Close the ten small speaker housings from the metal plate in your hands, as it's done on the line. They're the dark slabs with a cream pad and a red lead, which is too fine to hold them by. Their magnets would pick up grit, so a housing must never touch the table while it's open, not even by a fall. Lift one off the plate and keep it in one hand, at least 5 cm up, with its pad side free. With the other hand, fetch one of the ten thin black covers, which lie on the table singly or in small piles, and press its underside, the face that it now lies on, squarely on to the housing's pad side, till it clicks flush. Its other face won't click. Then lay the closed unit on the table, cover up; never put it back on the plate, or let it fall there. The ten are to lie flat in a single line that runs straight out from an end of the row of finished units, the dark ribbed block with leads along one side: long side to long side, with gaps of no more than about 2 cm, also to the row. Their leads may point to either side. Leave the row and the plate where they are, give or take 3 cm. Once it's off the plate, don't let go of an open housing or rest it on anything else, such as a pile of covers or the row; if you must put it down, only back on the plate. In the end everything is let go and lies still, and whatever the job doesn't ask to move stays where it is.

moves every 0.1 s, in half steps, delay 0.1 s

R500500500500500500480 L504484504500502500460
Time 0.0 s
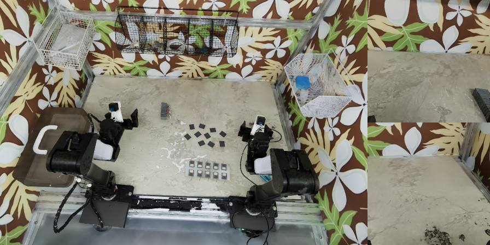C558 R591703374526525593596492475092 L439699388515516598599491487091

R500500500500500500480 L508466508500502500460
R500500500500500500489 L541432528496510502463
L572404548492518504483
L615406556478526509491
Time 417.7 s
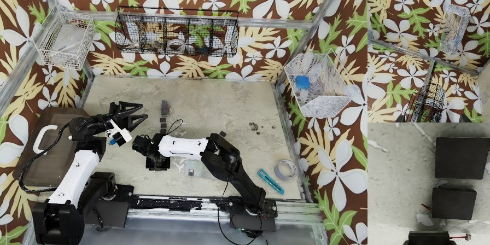C558 R477727325493600497600507504028 L473639347595482524523596481043

R532522500501500482490
R532518500501500482490
R530516501499500482490
R530514501499500484490
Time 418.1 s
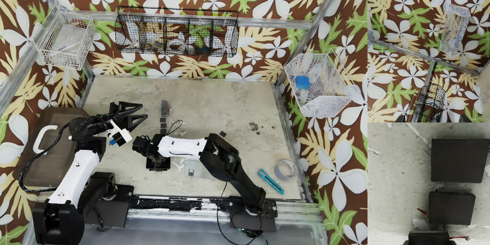C558 R478729325495600497600505504028 L473639347595482524523596481043

R530512501499500484490
R532510498499500484490
R532510498499500484490
R528510499499500484490
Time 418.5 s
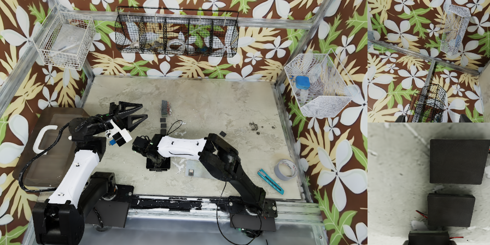C558 R478730325496600497600504504028 L473639346595482524523596482043

R524508501499500488490
R514504501500500492490
R512504501
R508504500
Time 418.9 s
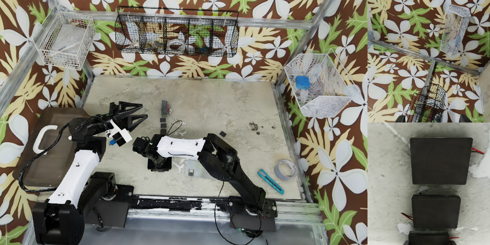C558 R480730325501600497600499504028 L473639346595482524523596482043

R506502500
R504502500
R504502500
R504502498
R502502498
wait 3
R502502500500500500514
R502502500500500500506
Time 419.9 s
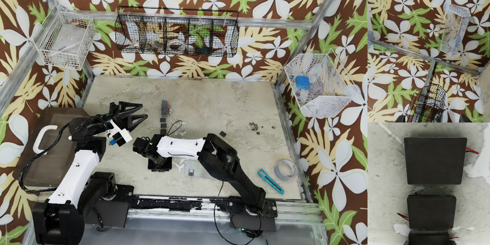C558 R481730325502600497600498504029 L473639346595482524523596482043

hold
R494500500
R494498500
R494498500
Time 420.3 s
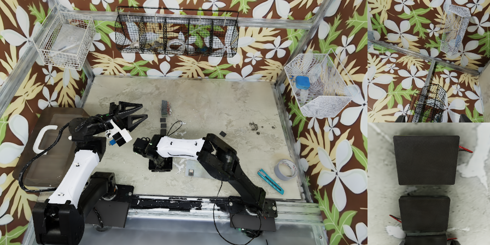C558 R482731325504600497600496504034 L473639346595482524523596482043

R494498500
R490482502502500508500
R486468505505500512500
R488424509507488518519
R491378514509478526519
R515354517515450529510
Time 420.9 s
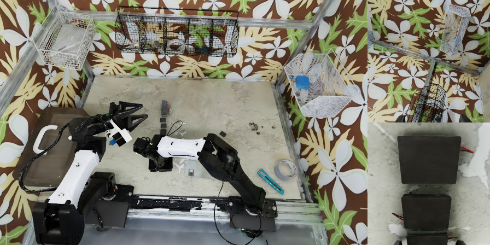C558 R482729325501600498600499506047 L473639346595482524523596482043

R541350514518424531500
R569382511523406525500
R572412506527398523500
R568440501531392520500
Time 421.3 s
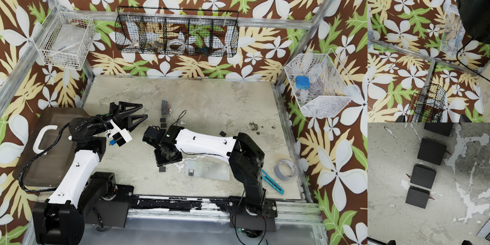C558 R490709327488599505592509537052 L473639346595482524523596482043

R560450497535388522500
R554462497541388522500
R552470495545388524500
R546484494547392522500
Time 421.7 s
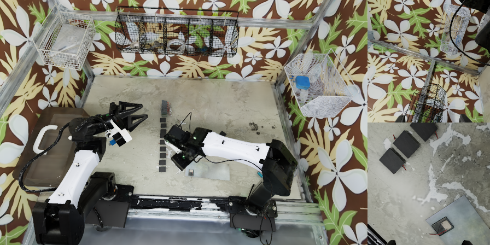C558 R506706326480598510563504578052 L473639346595482524523596482043

R540496494549396520500
R518516497537418514500
R500532500524438509500
R482530503512460505500
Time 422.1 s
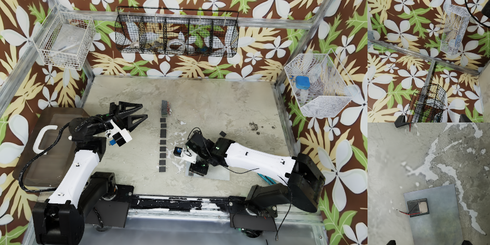C558 R517710323473595516524491597052 L473639346595482524523596482043

R478524503502476504500
R476508503500486506500
R476496503500492508500
R478488503501494512500
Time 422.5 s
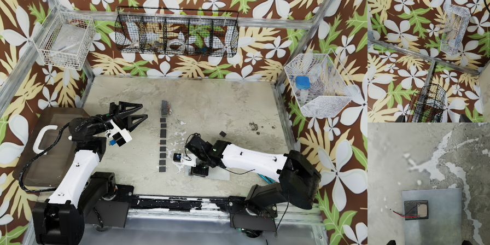C558 R518716323475596515513488598052 L473639346595482524523596482043

R480486501501494512500
R480486501500494510500
R482486499498496510500
R484488501498496508500
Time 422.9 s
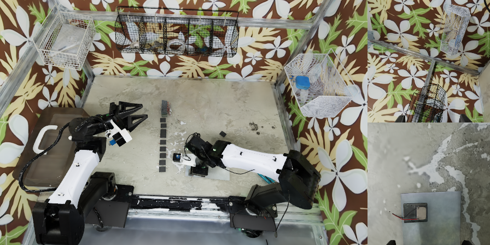C558 R517716323473595515511488599052 L473639346595482524523596482043

R486488501500498508500
R490490502
R492490502
R496492502
